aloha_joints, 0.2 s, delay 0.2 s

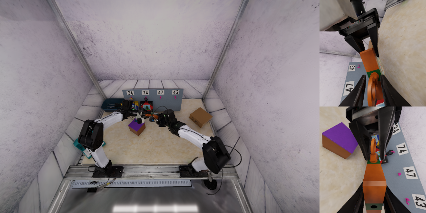R joints 35 81 51 1 -6 -56, 347 -47 206, 67 57 -48, 68 -20 71, 30. L joints -19 104 71 -6 63 105, 365 23 212, 4 -96 -28, -36 25 -90, 30. Camera -142 -67 893, 66 0 -75, 0 -100 0
[-0.327, 1.808, 1.232, -0.101, 1.105, 1.827, 0.34, 0.611, 1.409, 0.883, 0.014, -0.101, -0.973, 0.34]

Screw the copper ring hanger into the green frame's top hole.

[-0.272, 1.781, 1.234, -0.242, 1.142, 1.922, 0.35, 0.609, 1.410, 0.883, 0.008, -0.071, -1.012, 0.00]
